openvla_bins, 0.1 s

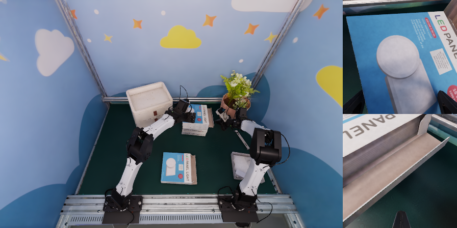R 325 56 1010, -57 -3 82, 70 -54 47, 0. L 116 17 975, 46 1 89, 88 13 -45, 93. Camera 897, 1 -65 -76

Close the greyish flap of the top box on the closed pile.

127 128 130 128 128 128 0 128 128 128 128 128 128 255
